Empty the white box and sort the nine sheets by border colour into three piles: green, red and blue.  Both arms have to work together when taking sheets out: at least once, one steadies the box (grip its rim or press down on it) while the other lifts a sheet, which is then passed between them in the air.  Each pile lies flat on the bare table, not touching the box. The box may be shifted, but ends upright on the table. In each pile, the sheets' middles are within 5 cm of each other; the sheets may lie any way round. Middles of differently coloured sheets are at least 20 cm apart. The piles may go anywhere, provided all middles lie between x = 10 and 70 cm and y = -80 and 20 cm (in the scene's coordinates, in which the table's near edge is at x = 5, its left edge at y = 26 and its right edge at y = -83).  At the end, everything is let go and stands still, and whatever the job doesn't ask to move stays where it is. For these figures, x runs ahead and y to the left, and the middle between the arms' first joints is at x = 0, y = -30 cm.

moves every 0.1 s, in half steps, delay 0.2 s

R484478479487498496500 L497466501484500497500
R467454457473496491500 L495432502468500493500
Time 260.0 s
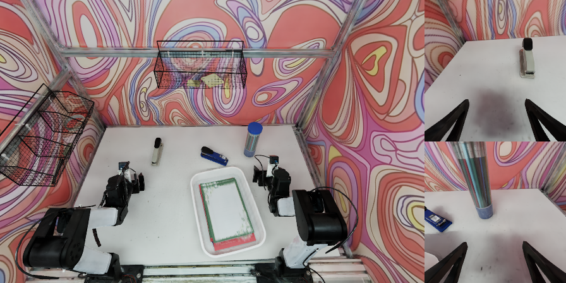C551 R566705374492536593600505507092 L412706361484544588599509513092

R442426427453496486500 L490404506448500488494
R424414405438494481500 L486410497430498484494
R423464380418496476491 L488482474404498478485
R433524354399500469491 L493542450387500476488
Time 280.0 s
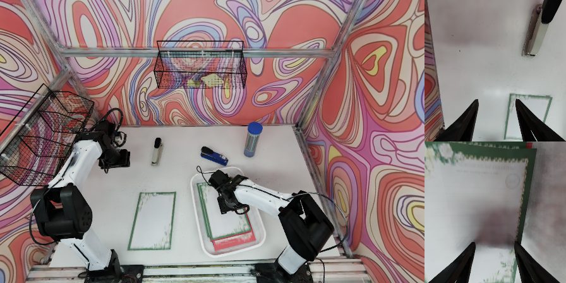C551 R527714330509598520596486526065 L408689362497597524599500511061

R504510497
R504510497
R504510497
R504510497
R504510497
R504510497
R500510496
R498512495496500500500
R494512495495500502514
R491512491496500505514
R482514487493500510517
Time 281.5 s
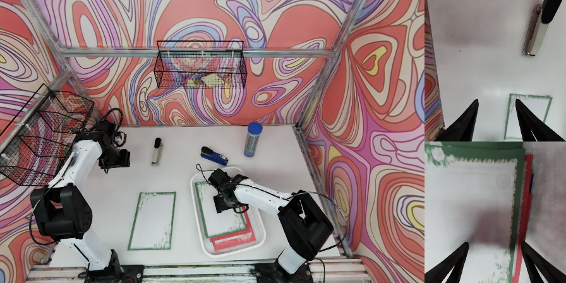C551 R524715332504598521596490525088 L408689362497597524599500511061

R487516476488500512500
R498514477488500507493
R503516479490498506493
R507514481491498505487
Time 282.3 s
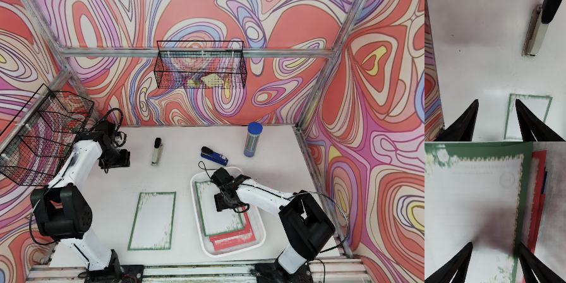C551 R522716332496598519597500523074 L408689362497597524599500511061

R511496478505498444495
R519496478504502442492
R525498476504504442494
R527502477501506452491
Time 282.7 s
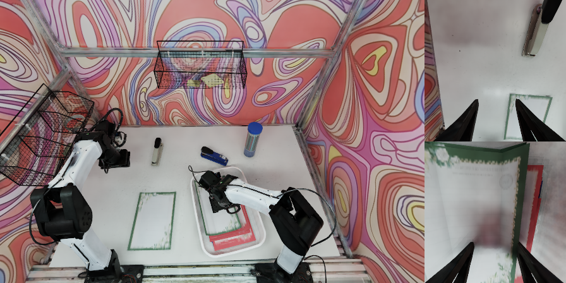C551 R519714332512596525595481526068 L408689362497597524599500511061

R527506477500506464493
R528512478493506488490
R528518478485504508493
R523522476479502530490
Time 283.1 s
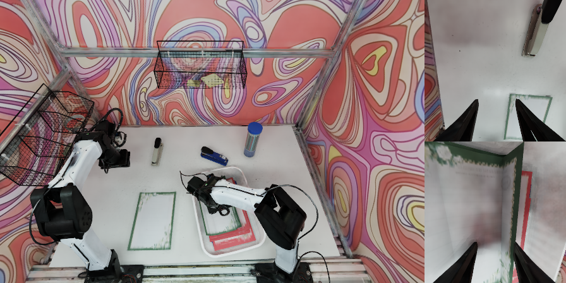C551 R518713332529591530590463524057 L408689362497597524599500511061

R517524475474500545494
R503524475472496553491
R488524474473492556493
R484520474478490540491
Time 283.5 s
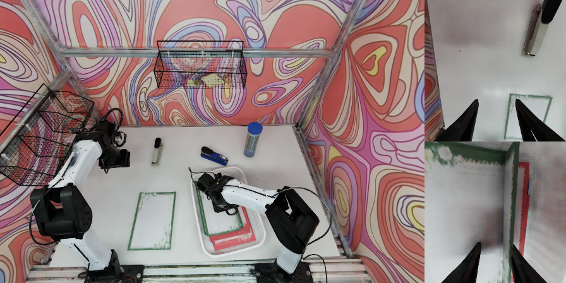C551 R523714332517595526595477521045 L408689362497597524599500511061

R482514473482490527494
R493510474488490512492
R507510477489492504494
R513508478488494501480
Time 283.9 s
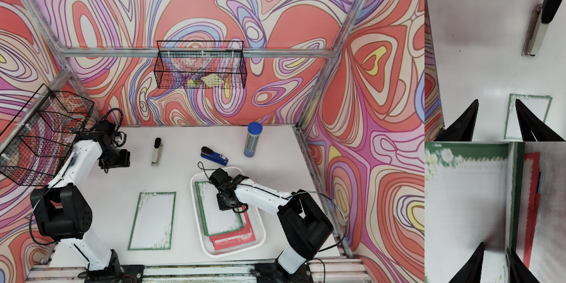C551 R523716332499598520598496522035 L408689362497597524599500511061

R514504476488494501482
R512504475488494501476
R508502475488494501484
R504486473489494499500
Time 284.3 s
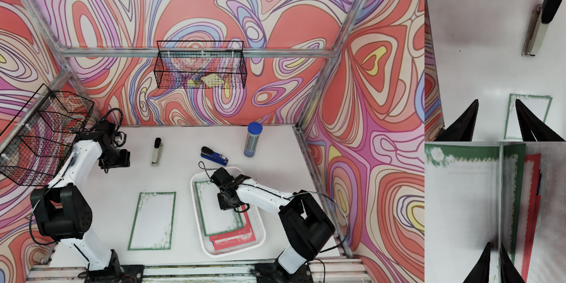C551 R523715333498598520597498523010 L408689362497597524599500511061

R504474473489494499500
R506434474490494502500
R505398476490496506500
R503356484489496522500
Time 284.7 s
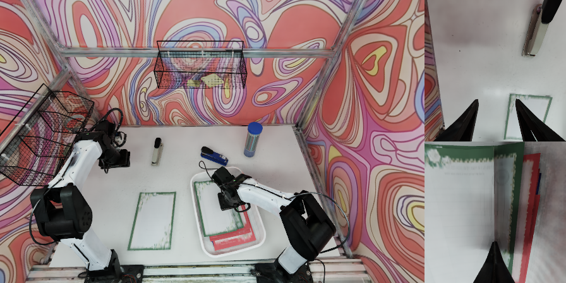C551 R524715332498598518597498524001 L408689362497597524599500511061

R502330492491496536500
R507324486488496543500
R506328474483492543500
R501344465482490542500
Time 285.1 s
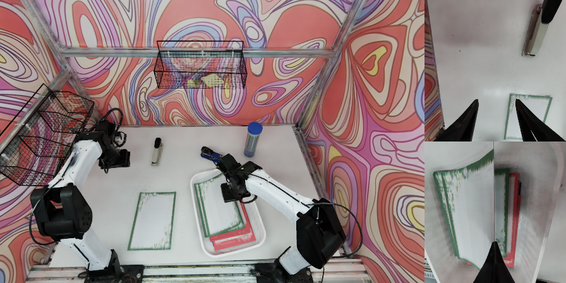C551 R525696334489598516597507522001 L408689362497597524599500511061

R499356462483488540500
R496404458485488531500
R494444457488490521500
R491474460489490513500
